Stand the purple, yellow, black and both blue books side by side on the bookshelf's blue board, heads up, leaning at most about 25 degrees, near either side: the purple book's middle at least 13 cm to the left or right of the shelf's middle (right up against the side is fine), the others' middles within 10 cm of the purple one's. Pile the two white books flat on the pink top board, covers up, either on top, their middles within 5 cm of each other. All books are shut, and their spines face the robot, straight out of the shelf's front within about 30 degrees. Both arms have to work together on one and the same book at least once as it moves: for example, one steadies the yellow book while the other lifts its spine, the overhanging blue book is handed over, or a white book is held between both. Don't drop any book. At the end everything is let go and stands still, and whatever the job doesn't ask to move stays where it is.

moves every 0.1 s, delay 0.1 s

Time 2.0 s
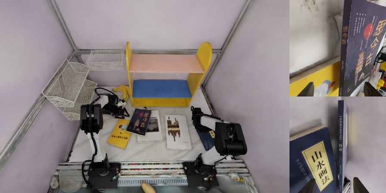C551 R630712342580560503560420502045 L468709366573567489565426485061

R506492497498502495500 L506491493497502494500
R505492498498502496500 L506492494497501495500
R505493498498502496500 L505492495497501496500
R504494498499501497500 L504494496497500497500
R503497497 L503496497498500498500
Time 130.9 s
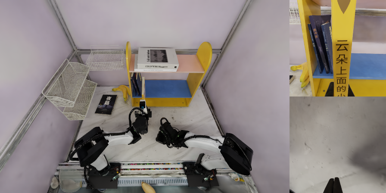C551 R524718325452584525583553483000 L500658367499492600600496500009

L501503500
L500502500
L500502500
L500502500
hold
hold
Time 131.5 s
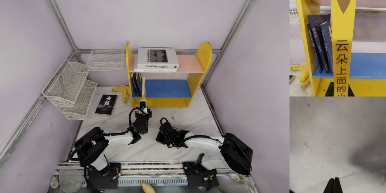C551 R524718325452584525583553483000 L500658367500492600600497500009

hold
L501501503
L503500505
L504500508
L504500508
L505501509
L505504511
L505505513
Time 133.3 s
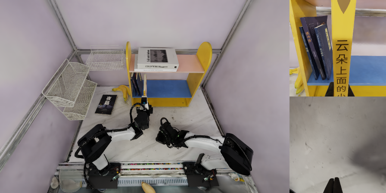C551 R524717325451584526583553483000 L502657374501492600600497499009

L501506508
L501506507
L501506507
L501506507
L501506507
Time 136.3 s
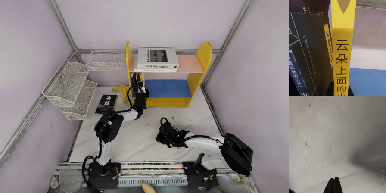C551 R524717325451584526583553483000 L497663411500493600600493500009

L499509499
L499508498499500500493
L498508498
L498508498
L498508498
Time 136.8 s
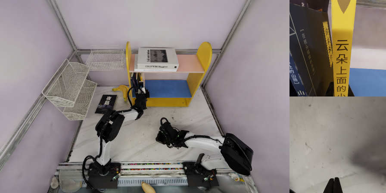C551 R524717325451584526583553483000 L497664411500492600600492500009

L498508498
L498508498
L498508498
L499508498
L499508499
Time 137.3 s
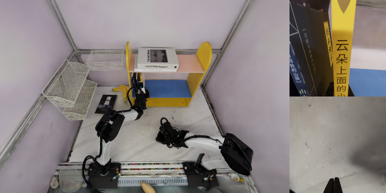C551 R524717325451584526583553483000 L497664411500492600600491499009

L499507499
L500507500498500502493
L500507500498500502493
L500507500498500502493
L500507500498500502493
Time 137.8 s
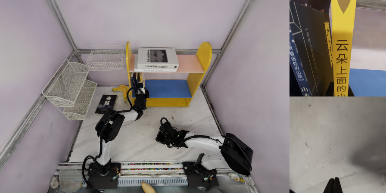C551 R524717325451584526583553483000 L497664411500491600600490499009

L500507500498500502493
L500507500498500502493
L500507500498500502493
L500507500497499502493
L500507500497499502493
L500507500497499502493
L500506501498500502493
L501506500498500502493
L501506500498500502493
L500506500498500502493
L501506500498500502493
L500506500498500502493
L500505500
L501505500
L501505500
L500505500
L500505500498500502514
L500505500498500502513
L500505500498500501510
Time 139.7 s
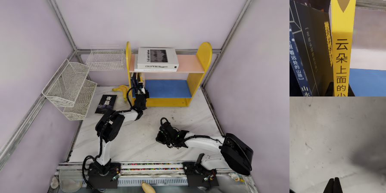C551 R524717325451584526583553483000 L497667411501494600600493499015

L501488501504500497500
L501477501508500494500
L501476501508500494500
L500474495509500493500
L499473489509499493500
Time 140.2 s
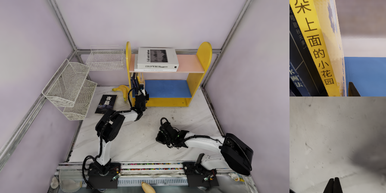C551 R524717325451584526583553483000 L497671410501499600600497499020

L498474477509499494500
L495477466507498495500
L501490452500500499500
L505498445495502502500
L485518452486502504517
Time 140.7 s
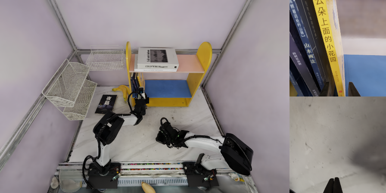C551 R524717325451584526583553483000 L497671401500498600600496499020

L462537463477502506517
L436546476472501504531
L423548484470501501522
L425546491470502497529
L433545494471504496518
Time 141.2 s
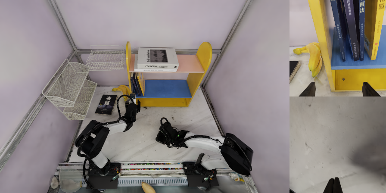C551 R524717325451584526583553483000 L477682389498525597600503501062

L442546502471505495521
L447546507471506495512
L454542520472506496511
L459538532473506496505
L465537540475506497500
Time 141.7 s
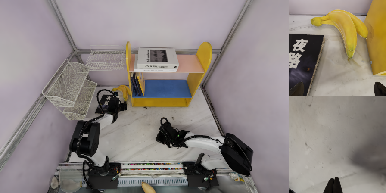C551 R524717325451584526583553483000 L448698395496557582600500505090

L468535542476506497500
L472531540478506498500
L474527538480505498500
L477524532482505498500
L478523529483504498500
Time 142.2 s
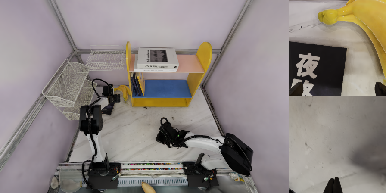C551 R524717325451584526583553483000 L432710417499575566600499503091

L480521525484503498500
L482519522486503498500
L485517515487502498500
L488517511487502498500
L488508519495502499500
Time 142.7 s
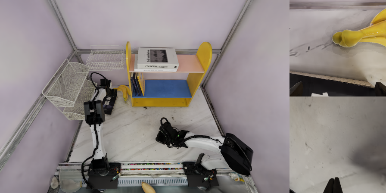C551 R524717325451584526583553483000 L423715432500582557600499502091

L488500529502502500500
L492499519
L496500508
L499503497498501498500
L500503497498501498500
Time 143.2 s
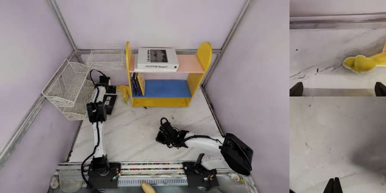C551 R524717325451584526583553483000 L419715440499581558600501501091

L500502498
hold
hold
hold
hold
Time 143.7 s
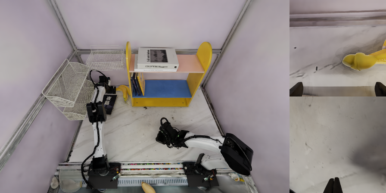C551 R524717325451584526583553483000 L419715440501582557600499500091

hold
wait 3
L499501503502500501500
L498503506504500501500
L498511505503499501500
L498519501
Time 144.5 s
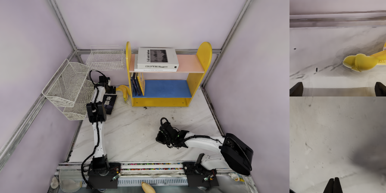C551 R524717325451584526583553483000 L419716440501581558600499500091

L498520501
L497518503503499501500
L497509501504499501500
L497509494502499501500
L497512478496498500500
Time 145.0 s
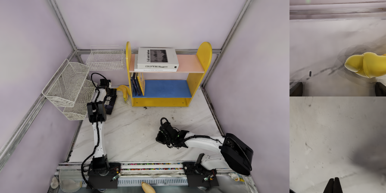C551 R524717325451584526583553483000 L419723440501581559600500499091

L496516464490497499500
L495520453484495499500
L493523446480493499500
L492525442478491498500
L492525438476489498500
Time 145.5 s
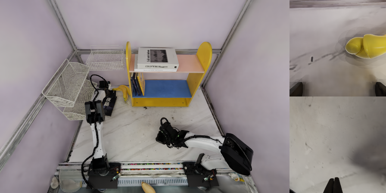C551 R524717325451584526583553483000 L418723434500581558600500500091

L490523437477488498500
L489520437478486498500
L489518436480485497500
L490517436482484497500
L492517434484484497500
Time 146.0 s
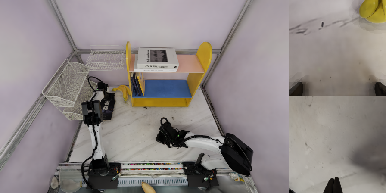C551 R524717325451584526583553483000 L416723422496587550600500508091

L493517433485484497500
L496518432485484497500
L497518432484484497500
L500519430483484496500
L502518429483484496500
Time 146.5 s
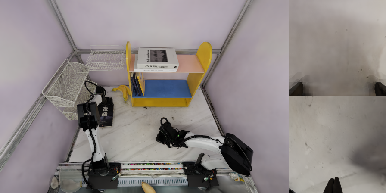C551 R524717325451584526583553483000 L414722406491590543598499521091

L505518428482485496500
L507517428482486496500
L512514431482489495500
L518514431481492495500
L523513433481494495500
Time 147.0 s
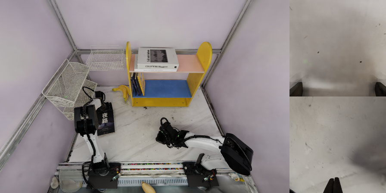C551 R524717325451584526583553483000 L415723390489593534595499532091

L527513434481496495500
L530512435481497495500
L532511435481498495500
L531510437482498495500
L530510438483498495500
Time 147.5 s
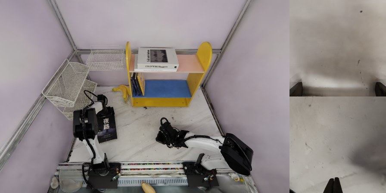C551 R524717325451584526583553483000 L422724377491596525594500534091

L527509443484498496500
L524508448486499496500
L519509448484498496500
L514509446481498497500
L510496457484498497500
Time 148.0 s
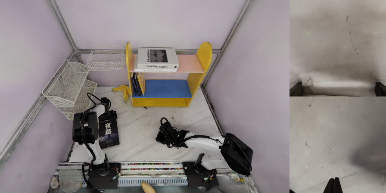C551 R524717325451584526583553483000 L429724367494598519594500533091

L507482467487498498500
L504474481492499499500
L502467499500499500500
L502473502503499500500
L502482498
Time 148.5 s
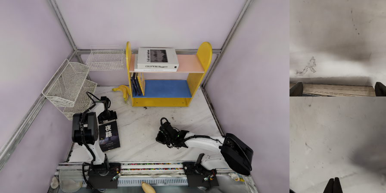C551 R524717325451584526583553483000 L430719363496599511594500534091

L502490493
L501492492
L501491494
L501491494
L501492495
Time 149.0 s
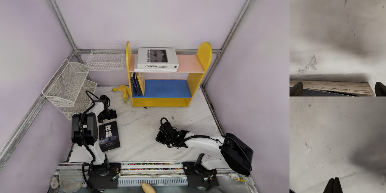C551 R524717325451584526583553483000 L430717364496599511594500534091

L501495496
L501500496
L501502497
L500503497
L500503498
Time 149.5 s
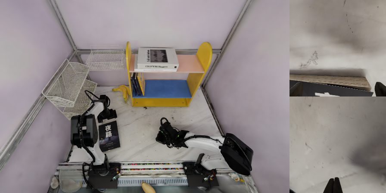C551 R524717325451584526583553483000 L431715363496599513594499535091

L500503498
hold
hold
hold
hold
R489500501500496500500 L499500489501502497483
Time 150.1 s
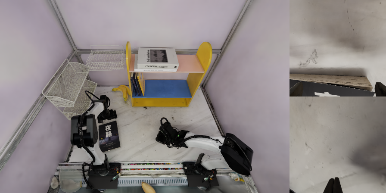C551 R524717325451584526583553483000 L431715362496599512594499535091

R478500501500493500500 L499500477502504493483
R458501504499486499500 L498498449502505487460
R441501505499480498500 L495495432503507482462
R429501504498476498500 L494494423504508478460
R427503502497474497500 L496494424505510476467
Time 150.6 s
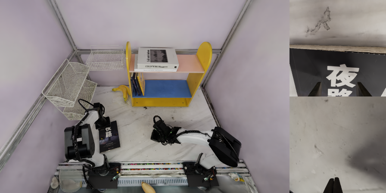C551 R512718328451585520585551491000 L429716343507599512593489535035

R431505500496474496500 L492495442506510474471
R435507499496474496500 L487495458509510472486
R441508497495476496500 L480496478511509476500
R446509495495477495500 L477497489512508480500
R450508495496479496500 L485494502512508488500
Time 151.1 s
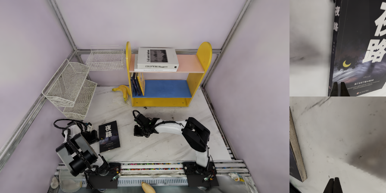C551 R482717334448585505585551514000 L419716322534592518585462537000

R453507495496480497500 L491493509511507494500
R456505498498483500500 L500493508508506497500
R457502501500486503500 L502494507506504497500
R473505497500490502500 L502494506504502497500
R487508493499492500500 L502494506504501496500
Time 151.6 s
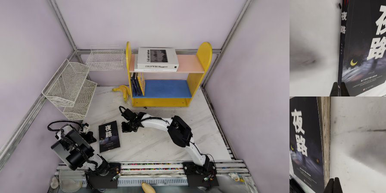C551 R462715338444583498579554529000 L415716322539589523585456529000

R498511490498494498500 L502495505504501496500
R499511491497495497500 L502495505503501497500
R498511492497496498500 L501496504503501497500
R497510492497497498500 L501497503
R499510493498497498500
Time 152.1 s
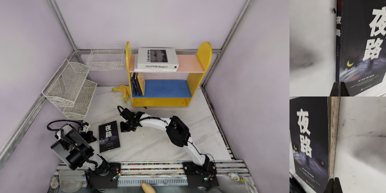C551 R460715338444583496578554532000 L416715323541588525584454527000

R499506494
R499501497
R498498500
R499498501
hold
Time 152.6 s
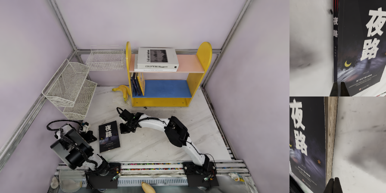C551 R460717336446584493578553533000 L416714324542587525584452526000

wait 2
R496502502501501501500 L494505501501500502500
R493504502501501502500 L489509504502501504500
R489510501 L485516504502501504500
R486515501501501503500 L483520504502501505500
R487517500 L488522502501501504500
R491517500500502501500 L494521499501501503500
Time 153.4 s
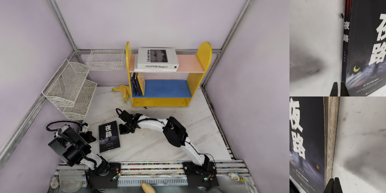C551 R458721336445583493577554534000 L413718324541587526584452526000

R495514501 L501518496499501501500
R498512501500502499500 L505515493497501499500
R499508501 L504511494
R499506501 L503508495
R499504502 L503506495
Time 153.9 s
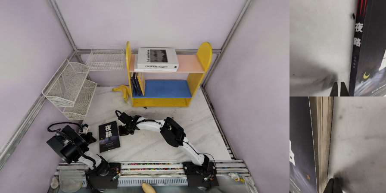C551 R456725335445583492577554534000 L412722324542587526583451526000

R499504502 L503506495
R499504502 L503506495
R499504502 L503506495
R500504502 L502505496
R500504501 L500503498
R501503501
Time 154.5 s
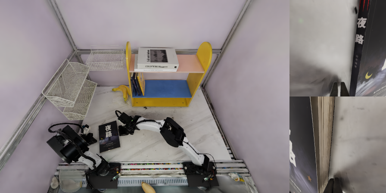C551 R456725335445583493577554534000 L413724323542587525583452527000

R501503500
R502503500
R502503500
R502503500
R502503500
R502503500
R502503500
R502503500
R501503500
R502503500
R501503500
R501503500
R501503500
R502503500 L502500502501499500500
R502503500 L504500504
R502503500 L510500506501499501500
